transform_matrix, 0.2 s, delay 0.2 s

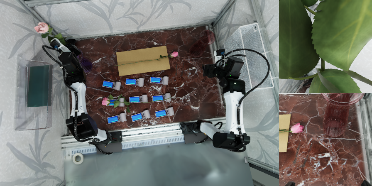R 360 -369 245, 66 1 -75, 1 -100 -1, 80. L 553 434 311, 91 38 -17, 41 -89 20, 3. Camera 108 72 1103, 16 -2 -99, -11 -99 0
right matrix: 0.754 0.006 0.657 0.360 0.000 -1.000 0.009 -0.369 0.657 -0.007 -0.754 0.245; gripper: 0.080
left matrix: 0.080 0.410 0.909 0.553 0.249 -0.891 0.380 0.434 0.965 0.196 -0.173 0.311; gripper: 0.003

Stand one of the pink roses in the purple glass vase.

right matrix: 0.757 0.037 0.652 0.354 0.043 -0.999 0.007 -0.359 0.652 0.023 -0.758 0.242; gripper: 0.079
left matrix: 0.081 0.408 0.909 0.554 0.249 -0.892 0.378 0.434 0.965 0.195 -0.174 0.311; gripper: 0.034
